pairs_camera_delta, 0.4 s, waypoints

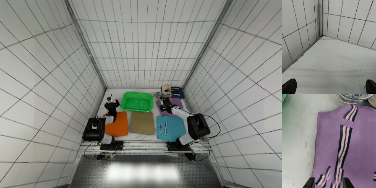R 247 146 942, -2 9 100, 95 -31 5, 35. L -322 81 908, -37 -54 76, 92 -34 21, 92. Camera 901, 0 -65 -76

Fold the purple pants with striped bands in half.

R: position x=-11 y=+33 z=+49 rotation rx=-1.3 ry=-0.6 rz=-2.0 grip=-1
